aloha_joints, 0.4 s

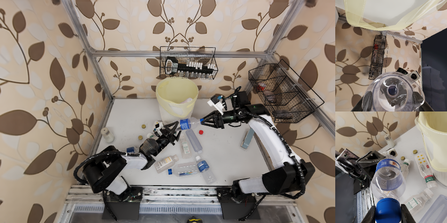R joints 9 82 85 -65 -61 -27, 272 -112 321, 9 90 -42, 83 -30 -47, 29. L joints -46 86 24 76 2 -109, 277 11 265, 65 -71 25, 7 39 92, 49. Camera -126 65 883, 63 0 -77, 1 -100 0
[-0.798, 1.497, 0.424, 1.331, 0.028, -1.899, 0.52, 0.162, 1.434, 1.482, -1.128, -1.057, -0.480, 0.31]

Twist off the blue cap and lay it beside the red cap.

[-0.797, 1.501, 0.428, 1.338, 0.034, -1.900, 0.32, 0.106, 1.452, 1.555, -1.278, -1.082, -1.303, 0.15]
